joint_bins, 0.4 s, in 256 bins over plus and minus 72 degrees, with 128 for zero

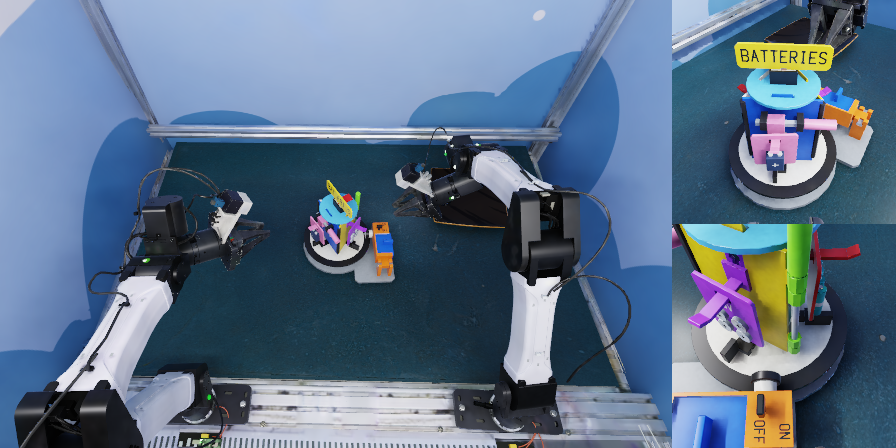R joints 9 128 103 -61 -57 -84, 422 -110 125, -6 83 -55, 100 7 -2, 19. L joints 3 60 38 -13 53 29, 289 189 222, 54 -77 -35, -81 -58 1, 18. Camera -123 27 847, 57 2 -82, 2 -100 0

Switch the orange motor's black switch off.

124 128 136 116 128 122 175 128 128 128 128 128 128 174
